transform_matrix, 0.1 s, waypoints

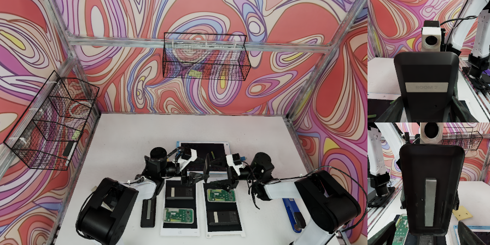R 281 -29 182, 1 100 -1, 100 -1 -2, 80. L 285 5 207, 1 -100 -2, -100 -1 5, 58. Camera -87 114 894, 66 -4 -75, -3 -100 3
right matrix: 0.018 1.000 0.011 0.281 0.011 -0.012 1.000 -0.029 1.000 -0.018 -0.011 0.182; gripper: 0.080
left matrix: 0.052 -0.999 0.005 0.285 -0.022 -0.006 -1.000 0.005 0.998 0.052 -0.022 0.207; gripper: 0.058

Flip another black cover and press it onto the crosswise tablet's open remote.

right matrix: 0.194 0.957 0.216 0.274 0.061 -0.232 0.971 -0.095 0.979 -0.175 -0.104 0.176
left matrix: 0.174 -0.977 0.123 0.279 -0.271 -0.168 -0.948 -0.007 0.947 0.132 -0.294 0.182; gripper: 0.018
